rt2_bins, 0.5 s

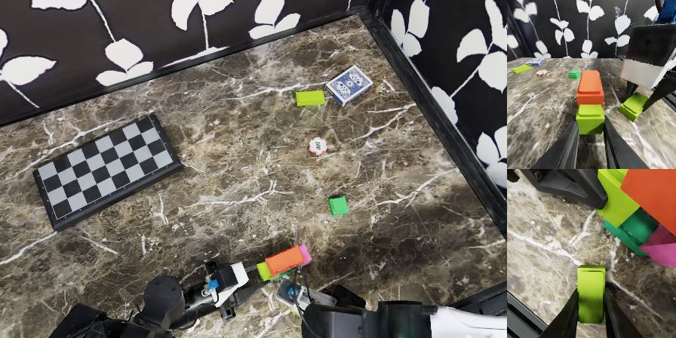R 125 -112 21, 31 27 -91, 66 -75 0, 31. L 220 -43 43, 4 -99 -16, -100 -4 2, 31. Camera 137 -8 759, 37 -13 -92, -36 -93 -1

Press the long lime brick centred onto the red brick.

0 134 131 175 128 127 145 202 128 128 128 128 128 128 194
